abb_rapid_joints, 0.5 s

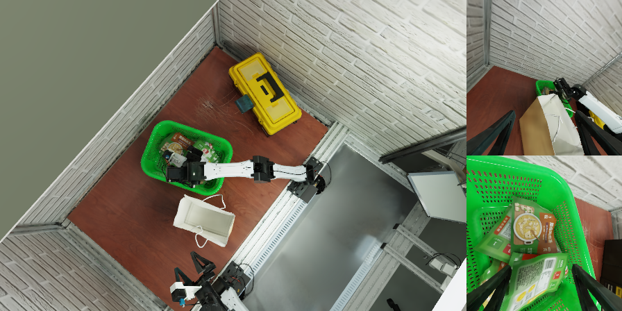R joints 41 142 138 -69 37 24, 475 -28 124, 57 -29 -77, 6 -92 39, 87. L joints -5 29 66 -48 9 -27, 185 258 393, 95 -23 -21, -11 -87 47, 88. Camera 171 26 1443, 11 -14 -98, -78 -62 0
T_ROB_R: MoveAbsJ [40.8,141.6,138.3,-68.9,36.6,23.9], vmax, fine, tool0;
T_ROB_R: g_MoveTo 87.4;
T_ROB_L: MoveAbsJ [-4.9,29.1,65.6,-48.2,8.6,-27.5], vmax, fine, tool0;
T_ROB_L: g_MoveTo 88.4;

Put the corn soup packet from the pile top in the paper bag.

T_ROB_R: MoveAbsJ [40.9,141.1,139.5,-71.5,38.0,27.9], vmax, fine, tool0;
T_ROB_R: g_MoveTo 88.1;
